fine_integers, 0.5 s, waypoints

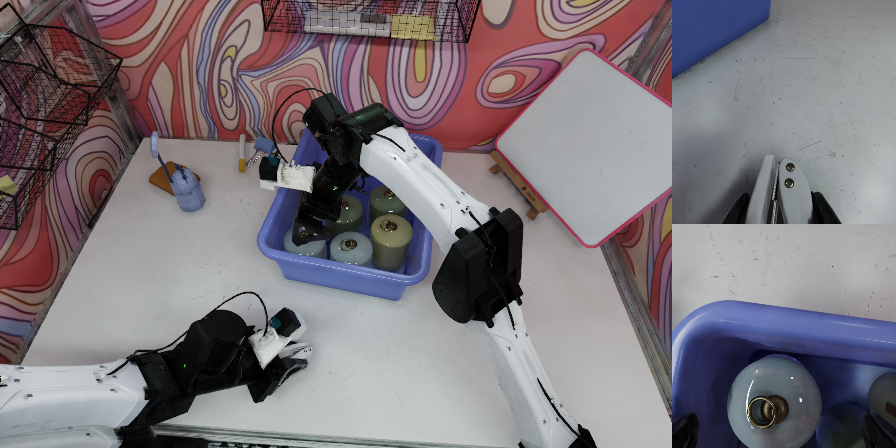R 379 86 145, 1 48 -87, 100 -4 -1, 94. L 165 82 36, 44 -69 -57, -84 -54 1, 31. Camera -123 -3 736, 64 4 -77, 6 -100 0
37874,8608,14492,-19748,-18977,-4964,9360,16522,8171,3617,21512,-11607,11119,3054

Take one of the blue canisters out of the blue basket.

37847,8585,14480,-19754,-18976,-4941,9360,14475,-952,8980,18916,-12005,12122,0
